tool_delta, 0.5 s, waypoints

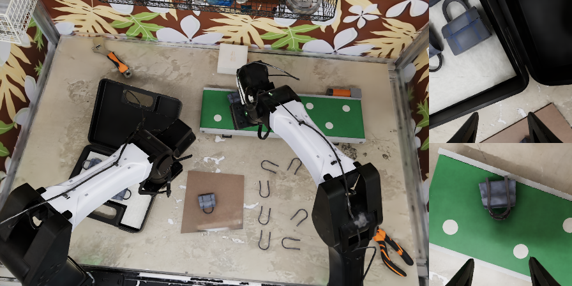R 101 789 396, -10 93 36, 96 0 27, 61. L -129 814 220, -8 100 5, 70 2 72, 55. Camera 875, 1 93 37, 100 -1 0

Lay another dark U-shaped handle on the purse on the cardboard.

R405500462494485517485 L576461514504500447499
